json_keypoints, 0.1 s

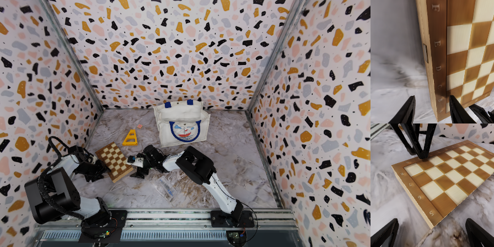R 252 219 25, 0 88 -47, 99 6 10, 88. L 211 359 41, 22 -28 -93, 58 -73 36, 45. Camera -148 -63 884, 65 -1 -76, 0 -100 2
{"right": {"points": [252.4, 113.0, 80.8, 198.4, 216.0, 19.2, 305.8, 222.0, 29.9]}, "left": {"points": [184.3, 393.0, 152.8, 229.8, 335.5, 52.5, 192.2, 382.8, 29.2]}}

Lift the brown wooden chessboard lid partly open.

{"right": {"points": [263.1, 114.8, 75.2, 205.9, 216.0, 13.5, 313.1, 225.2, 24.0]}, "left": {"points": [188.1, 389.7, 152.9, 235.4, 333.6, 52.6, 196.6, 379.7, 29.3]}}
